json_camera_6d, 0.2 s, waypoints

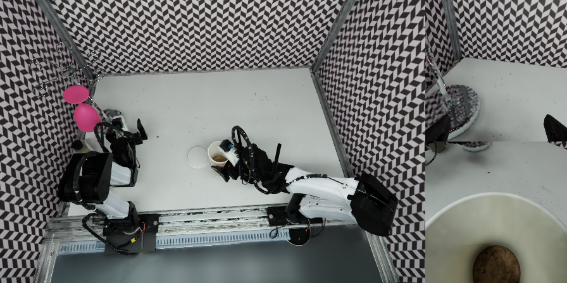R 33 62 879, -71 -20 67, 56 -74 38, 89. L -342 -69 939, -22 -81 55, 97 -22 8, 94. Camera 927, 0 -46 -89
{"right": {"position": [0.033, 0.062, 0.879], "rotation": [-0.421, -0.644, -0.639, 0.559, -0.739, 0.376], "gripper": 0.089}, "left": {"position": [-0.342, -0.069, 0.939], "rotation": [-0.052, -0.551, -0.833, 0.973, -0.215, 0.082], "gripper": 0.094}}

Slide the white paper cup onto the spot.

{"right": {"position": [0.031, 0.063, 0.881], "rotation": [-0.422, -0.649, -0.633, 0.559, -0.736, 0.382], "gripper": 0.084}, "left": {"position": [-0.342, -0.069, 0.939], "rotation": [-0.052, -0.550, -0.833, 0.973, -0.215, 0.082], "gripper": 0.094}}
